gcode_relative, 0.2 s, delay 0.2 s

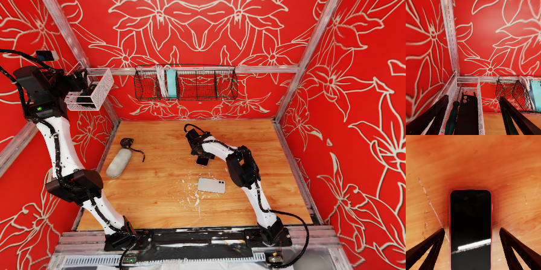R 440 -38 27, 40 -13 -91, -28 -96 2, 93. L 497 483 528, 100 2 1, 2 -100 -2, 86. Camera -131 -14 866, 65 -1 -76, -2 -100 0

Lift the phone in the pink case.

T1 G91 G1 X-0.4 Y-0.6 Z-0.3 A0.0 B0.0 C0.0 S93.4
T2 G91 G1 X-18.1 Y-15.0 Z-4.0 A-0.1 B1.8 C0.6 S85.8
